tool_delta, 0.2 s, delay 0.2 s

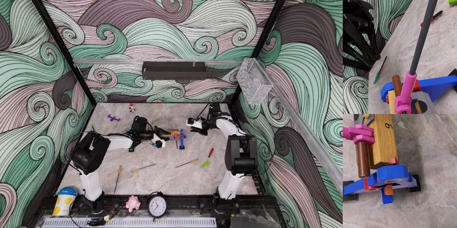R 137 757 526, -65 72 24, 8 -25 97, 18. L -12 754 472, 96 28 11, -18 83 -52, 36. Camera 896, 1 76 65, 100 -1 0

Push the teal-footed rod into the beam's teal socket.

R455530491487507520506 L507504498499502501501
